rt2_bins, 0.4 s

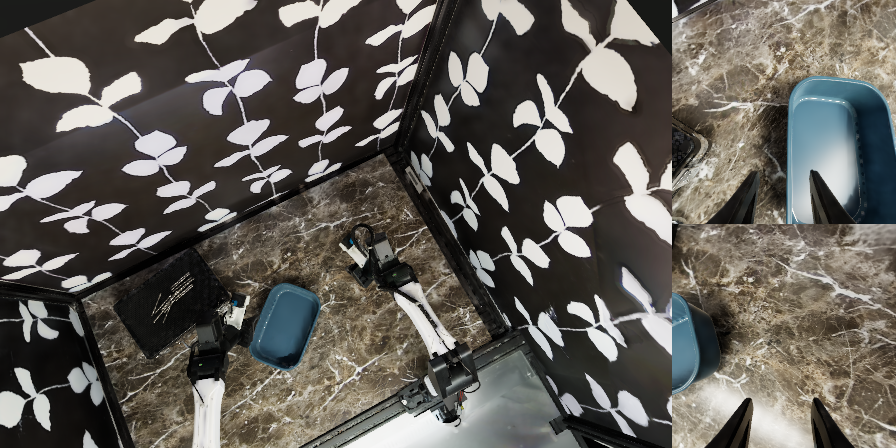R 418 -273 134, 45 32 -83, 31 -93 -19, 41. L 437 59 131, 30 -57 -76, -75 -63 18, 41. Camera 266 -115 1415, 22 -13 -97, -49 -87 1

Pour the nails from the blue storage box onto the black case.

0 128 128 128 128 128 128 143 130 128 127 128 129 127 140
